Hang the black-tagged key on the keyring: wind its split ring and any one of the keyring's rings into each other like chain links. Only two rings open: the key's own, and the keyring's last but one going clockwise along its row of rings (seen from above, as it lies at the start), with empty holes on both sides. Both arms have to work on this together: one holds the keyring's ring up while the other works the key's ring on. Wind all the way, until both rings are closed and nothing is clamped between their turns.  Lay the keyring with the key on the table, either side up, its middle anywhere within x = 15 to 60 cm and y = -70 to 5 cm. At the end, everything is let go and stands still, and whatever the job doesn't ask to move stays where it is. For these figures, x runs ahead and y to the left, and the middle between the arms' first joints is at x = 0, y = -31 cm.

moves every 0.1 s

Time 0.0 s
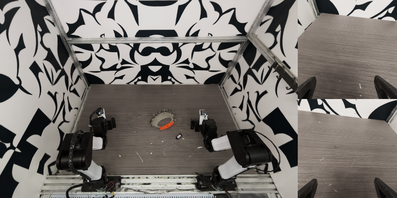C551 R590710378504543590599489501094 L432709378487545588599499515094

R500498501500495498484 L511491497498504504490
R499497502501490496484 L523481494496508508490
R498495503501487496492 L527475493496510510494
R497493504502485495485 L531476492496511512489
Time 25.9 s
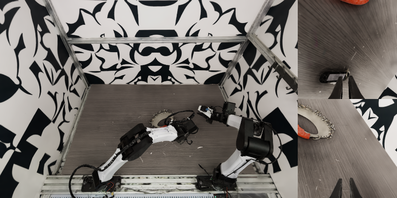C551 R587702385435550558541459581013 L561721352532587538561450561011

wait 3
L500500501
L501500502
L501501502
L500502502
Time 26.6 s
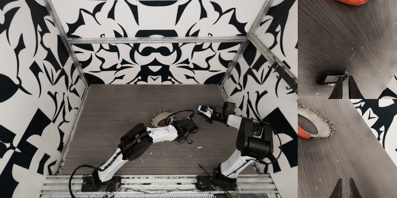C551 R587702385435550558541459581013 L562721353533587538561450561011

L499502500
hold
hold
hold
L500500500500500500495
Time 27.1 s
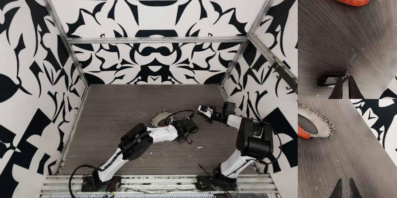C551 R587702385435550558541459581013 L562721353532587538561450562010

L500500500500500500495
L500500500500500500495
hold
hold
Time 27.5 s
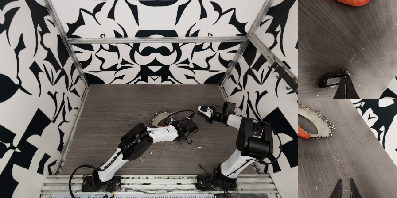C551 R587702385435550558541459581013 L562721353532587538561450562003

hold
hold
L500500500500500500506
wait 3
L500497500
L500495500
L498492500
L497490499
L496491499
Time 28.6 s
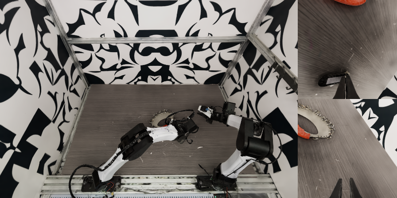C551 R587702385435550558541459581013 L562721354532587538561450561003

L496491499
L497491499
L497491499
L497491499
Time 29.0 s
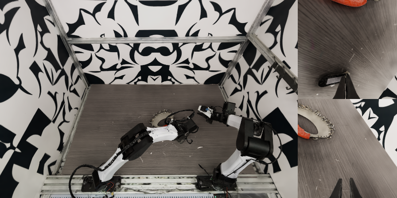C551 R587702385435550558541459581013 L562721354532587538561451562003

L498491499
L498491499
L499490500
L500490500
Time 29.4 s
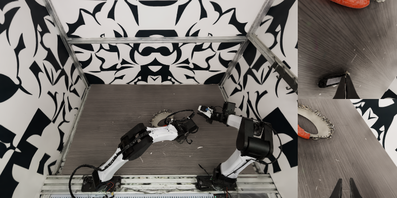C551 R587702385435550558541459581013 L561721353531588537562452562003

L501490500
L501492501
L501496500
hold
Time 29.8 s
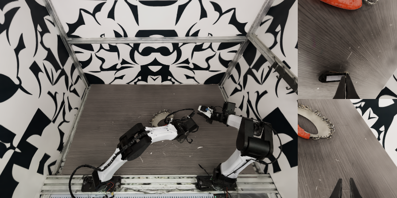C551 R587702385435550558541459581013 L561718353532587538561450562003

hold
hold
hold
hold
hold
hold
hold
hold
L500501500500500500504
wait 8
L494487500499504500500
L489473500499508500500
L485462500498511500500
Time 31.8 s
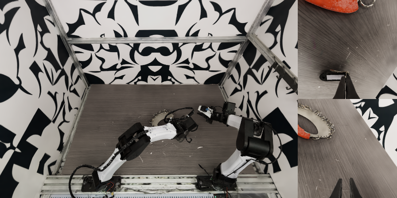C551 R587702385435550558541459581013 L560715354533587537563450559003

R492494498500497499500 L476459499498513500500
R484488495500494498500 L468466496497514500500
R479482494501491497500 L462476493496515501500
R472482493502489496500 L459485492495516502500
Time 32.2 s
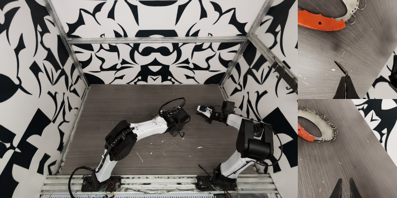C551 R584700384433550555537459583013 L550702356538586534568449553003

R468487492502489496500 L460488493495516502500
R466494489500489496500 L460490492495517501500
R466499489500490496500 L460491492495517500500
R467501490501490495500 L459493491495517500500
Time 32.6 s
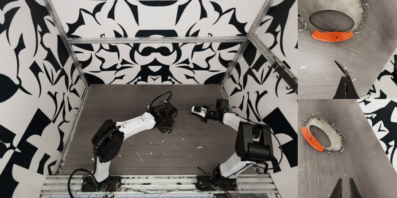C551 R573697381428552547526458587013 L535698357541587527574451546003

R468502490501490495500 L459494491496518500500
R468504489501490495500 L460496490496518499500
R469505489501491495500 L460498490496518499500
R469505490501491495500 L460498490495518499500
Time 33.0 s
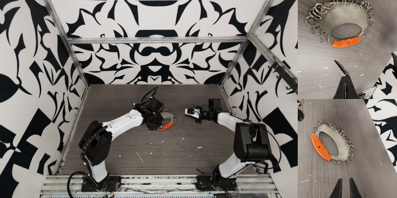C551 R563698378426554539515456589013 L520696359544587521579452537003

R469506490501491495500 L460499490495518499500
R469508490502491495500 L460500489495519499500
R469508491502491495500 L460501487495519499500
R469510492502491495500 L460502486495519498500
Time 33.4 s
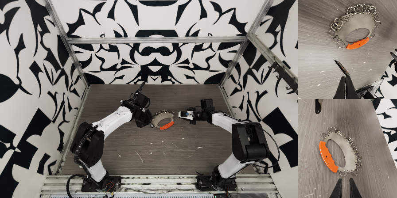C551 R552699374424557532504456589013 L506695360545588514583452528003

R469512493502491495500 L460503485494519498500
R469513495502491495500 L461503485494519498500
R469515496502491495500 L462503485494520497500
R468514498502491495500 L462502485494520497500
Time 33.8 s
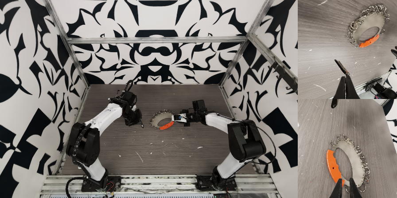C551 R542703370423560524493456590013 L490696361546588507587453518003

R468513500503491495500 L462501486494519496500
R468513500503490495500 L463501487494519496500
R470514500503491496500 L467501489494518496500
R474514501503492496500 L473503490493517496500
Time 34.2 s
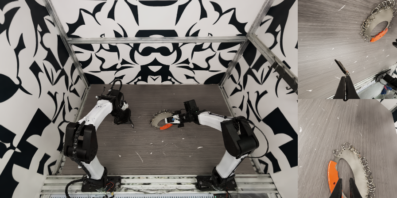C551 R533706369423562516483456588013 L476695361546589500588454507003

R479513501503493496500 L480504489493515495500
R480512502503494497500 L491503488493512495500
R482512503503494497500 L500502488494508495500
R483513503502495497500 L507501490494505495500
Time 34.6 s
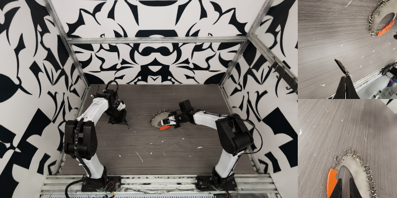C551 R527709368424564512477455586013 L470696360546589495589454499003

R485512503502495497500 L508501493494503495500
R487510502502496498500 L508501493493502495500
R488509502502496498500 L507501494493501495500
R489510502502496498500 L506501495494500496500
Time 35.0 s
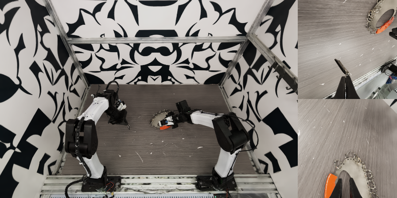C551 R525710368424564510474455585013 L471696359547588492588453499003

R488510503502496498500 L505500496496500497500
R490510502501496498500 L503499498
R492508501501497498500
R494507501
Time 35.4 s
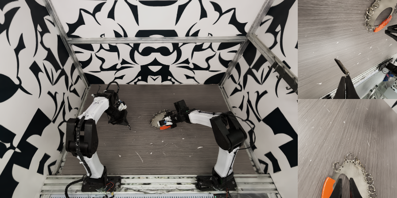C551 R522711369424565509471454584013 L472696358550586490587450500003

R495507500
R496507500
R496507500
R497506500
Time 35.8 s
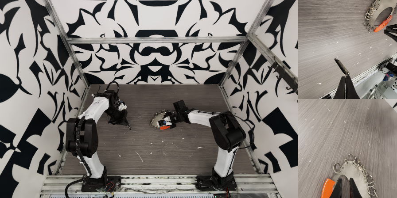C551 R522712369425565509470454584013 L472696358550586489587450500003

R498504500
hold
hold
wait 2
R494508501
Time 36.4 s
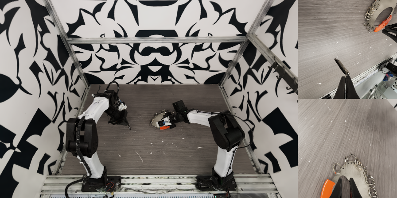C551 R521713369425566508469454583013 L472696358550586489587450500003

R488514503
R486515504
R486512505
R488506507502503502500
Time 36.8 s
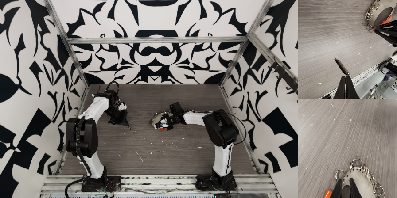C551 R518719368426567506467456583013 L472696358550586489587450500003

R489502508502503502500
R491501507501503502500
R492502506501502502500
R493501505
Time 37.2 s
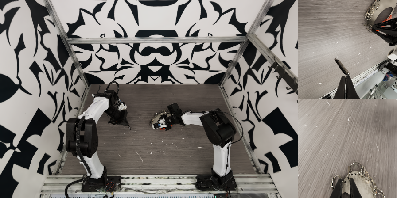C551 R515721369426567507467455583013 L472696358550586489587450500003

R493501505
R493501505
R493501505
R493501505
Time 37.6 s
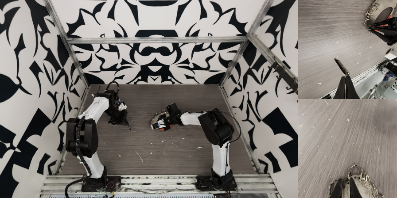C551 R513722369426566507467454583013 L472696358550586489587450500003

R495501504
R497500503
R499499503
R499499502
R499499502
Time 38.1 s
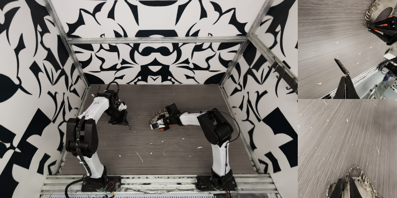C551 R512722370425566508468454583013 L472696358550586489587450500003

R499499502
hold
hold
hold
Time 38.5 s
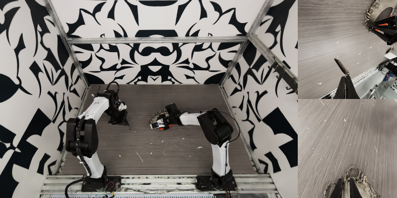C551 R512721370425566509469454583013 L472696358550586489587450500003

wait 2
R501502499
R502501498
R503501496
R503501496
R503501497
